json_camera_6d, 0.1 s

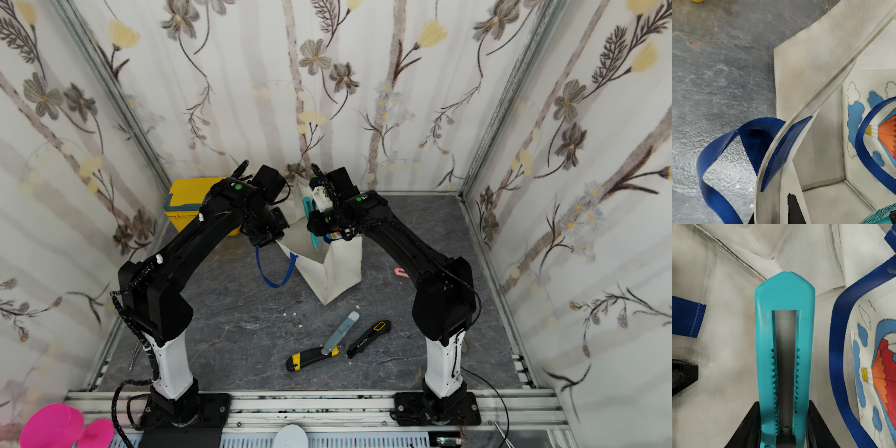R -58 5 858, -52 19 83, 80 -23 56, 29. L -162 39 844, 14 41 90, 87 -49 9, 13. Camera 892, 1 -63 -78
{"right": {"position": [-0.058, 0.005, 0.858], "rotation": [-0.299, -0.954, 0.031, 0.798, -0.232, 0.556], "gripper": 0.029}, "left": {"position": [-0.162, 0.039, 0.844], "rotation": [-0.483, -0.769, 0.419, 0.865, -0.493, 0.091], "gripper": 0.013}}

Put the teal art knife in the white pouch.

{"right": {"position": [-0.058, 0.005, 0.860], "rotation": [-0.300, -0.953, 0.037, 0.800, -0.230, 0.554], "gripper": 0.000}, "left": {"position": [-0.162, 0.039, 0.844], "rotation": [-0.483, -0.769, 0.419, 0.865, -0.494, 0.090], "gripper": 0.000}}
